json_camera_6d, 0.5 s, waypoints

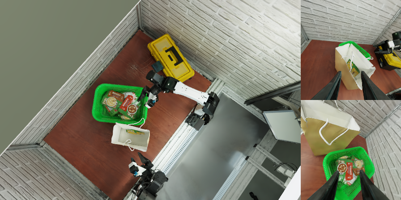R -48 13 1194, -68 63 36, -73 -57 -38, 45. L -76 309 1064, -52 -71 48, 75 -64 -14, 44. Camera 1443, 0 -17 -98
{"right": {"position": [-0.048, 0.013, 1.194], "rotation": [0.037, 0.525, -0.850, -0.729, -0.568, -0.382], "gripper": 0.045}, "left": {"position": [-0.076, 0.309, 1.064], "rotation": [-0.408, -0.287, -0.867, 0.752, -0.644, -0.141], "gripper": 0.044}}

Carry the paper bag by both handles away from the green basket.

{"right": {"position": [-0.020, 0.057, 1.176], "rotation": [0.327, 0.530, -0.783, -0.722, -0.394, -0.568], "gripper": 0.046}, "left": {"position": [-0.076, 0.309, 1.064], "rotation": [-0.408, -0.287, -0.867, 0.752, -0.644, -0.141], "gripper": 0.045}}
